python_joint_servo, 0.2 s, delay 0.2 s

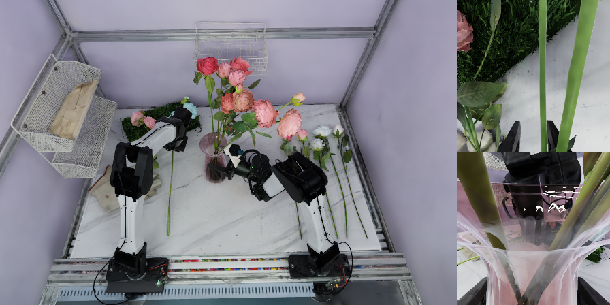R joints 33 124 47 80 -32 2, 370 41 130, 43 90 4, 90 -43 -1, 78. L joints -16 124 97 -47 -25 -3, 476 234 64, 35 33 -88, -11 -92 -38, 26. Camera -194 -6 994, 56 0 -83, -2 -100 -1
right.servo_j([0.568, 2.157, 0.816, 1.402, -0.561, 0.039])
right.gripper.move(0.078)
left.servo_j([-0.287, 2.166, 1.693, -0.820, -0.428, -0.051])
left.gripper.move(0.026)

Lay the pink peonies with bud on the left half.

right.gripper.move(0.070)
left.servo_j([-0.340, 1.813, 1.449, -0.671, -0.417, 0.024])
